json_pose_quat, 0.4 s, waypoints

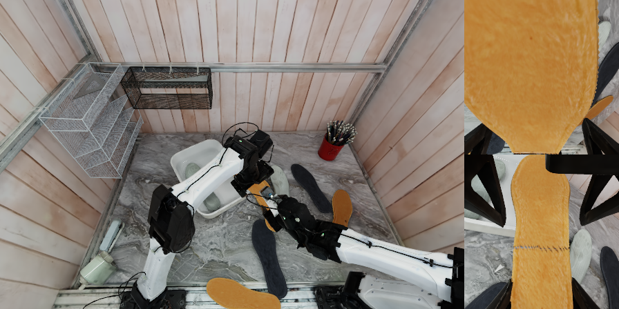R 271 -79 136, 77 31 -55, 54 -79 30, 57. L 335 -32 153, 11 -27 -96, 53 -80 29, 94. Camera -51 61 801, 63 -1 -77, -2 -100 0
{"right": {"position": [0.271, -0.079, 0.136], "rotation": [0.004, -0.819, -0.325, -0.473], "gripper": 0.057}, "left": {"position": [0.335, -0.032, 0.153], "rotation": [0.148, 0.948, 0.282, 0.015], "gripper": 0.094}}

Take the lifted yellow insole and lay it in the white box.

{"right": {"rotation": [0.004, -0.819, -0.324, -0.473], "gripper": 0.016}, "left": {"position": [0.334, -0.031, 0.151], "rotation": [0.144, 0.950, 0.276, 0.012], "gripper": 0.091}}
